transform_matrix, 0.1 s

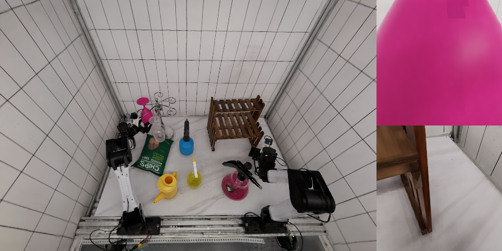R 378 -382 96, 84 -35 -41, -37 -93 4, 93. L 598 341 126, 77 -63 4, -63 -77 6, 80. Camera -117 84 894, 65 -2 -76, -1 -100 2
right matrix: 0.395 -0.365 0.843 0.378 -0.115 -0.930 -0.349 -0.382 0.911 0.041 -0.410 0.096; gripper: 0.093
left matrix: 0.006 -0.635 0.773 0.598 0.071 -0.771 -0.633 0.341 0.997 0.058 0.040 0.126; gripper: 0.080

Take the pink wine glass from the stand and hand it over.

right matrix: 0.395 -0.365 0.843 0.378 -0.115 -0.930 -0.349 -0.382 0.911 0.041 -0.409 0.096
left matrix: -0.040 -0.654 0.755 0.593 0.024 -0.756 -0.654 0.341 0.999 -0.008 0.046 0.148; gripper: 0.039
